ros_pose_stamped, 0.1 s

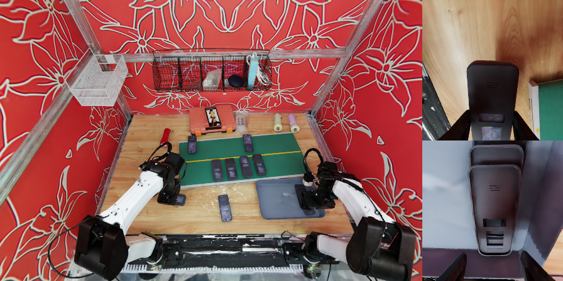R 169 -343 48, -2 1 -100, 6 -100 -1, 64. L 194 243 93, 3 5 -100, 99 -14 2, 47. Camera -99 63 864, 61 2 -79, 0 -100 -2
right_pose: {position: {x: 0.1693, y: -0.3427, z: 0.0476}, orientation: {x: -0.999, y: -0.031, z: 0.011, w: 0.004}}
right_gripper: {position: 0.0635}
left_pose: {position: {x: 0.1942, y: 0.2431, z: 0.0934}, orientation: {x: -0.753, y: -0.657, z: -0.029, w: 0.009}}
left_gripper: {position: 0.0468}

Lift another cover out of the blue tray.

right_pose: {position: {x: 0.1734, y: -0.3435, z: 0.0381}, orientation: {x: -0.999, y: -0.037, z: 0.002, w: 0.002}}
right_gripper: {position: 0.0630}
left_pose: {position: {x: 0.2024, y: 0.2313, z: 0.0970}, orientation: {x: -0.823, y: -0.566, z: -0.022, w: 0.031}}
left_gripper: {position: 0.0025}
